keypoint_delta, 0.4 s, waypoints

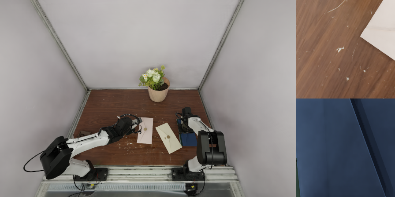R 271 870 384, 12 99 11, 99 -12 0, 54. L -123 784 414, 26 65 72, 48 56 -68, 0. Camera 903, 0 77 63, 100 1 0

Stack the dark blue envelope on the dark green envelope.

R496499507498496511490501512 L512499500499502498500501498
